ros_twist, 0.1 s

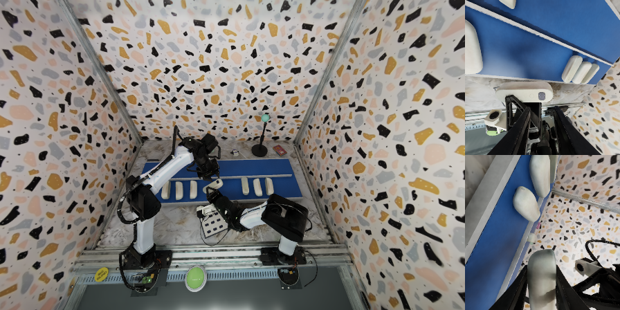R 275 40 120, 81 53 -23, 4 36 93, 35. L 306 14 194, -2 -35 -94, 34 -89 32, 33. Camera -139 -40 873, 66 -4 -75, -3 -100 3

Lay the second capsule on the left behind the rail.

right_twist: {linear: {x: 0.000, y: 0.000, z: 0.000}, angular: {x: 0.00, y: 0.00, z: 0.00}}
right_gripper: {position: 0.019}
left_twist: {linear: {x: 0.034, y: 0.117, z: 0.023}, angular: {x: 0.22, y: -0.23, z: -0.10}}
left_gripper: {position: 0.034}
